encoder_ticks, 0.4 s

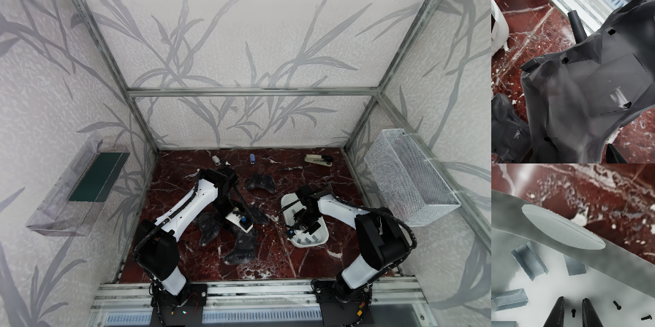R joints 19 98 53 -48 -7 -106, 239 -195 16, -8 11 -99, 82 58 -1, 14. L joints -30 97 84 -84 32 104, 196 86 175, -35 -40 -84, -73 68 -2, 52. Camera -82 64 912, 62 -2 -79, -2 -100 0
2265,3164,2653,1502,1967,837,14,1710,3153,3007,1094,2410,3235,52

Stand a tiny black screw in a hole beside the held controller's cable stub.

2265,3154,2650,1501,1968,837,0,1710,3153,3007,1094,2408,3235,11
